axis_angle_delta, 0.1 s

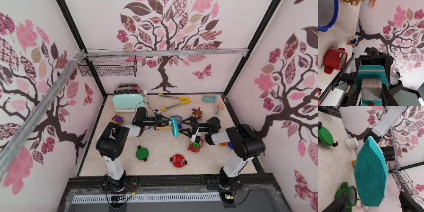R 270 -75 189, 2 100 5, 28 -5 96, 76. L 320 8 177, 1 -100 -8, 26 -7 96, 26. Camera -139 68 879, 65 0 -76, -2 -100 -1

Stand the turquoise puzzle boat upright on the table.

right position: -0.3 -0.1 0.1; rotation: -0.02 -0.31 0.95 1.2; gripper: 7.7
left position: 2.0 5.5 1.6; rotation: 0.40 -0.69 0.60 13.0; gripper: 0.0
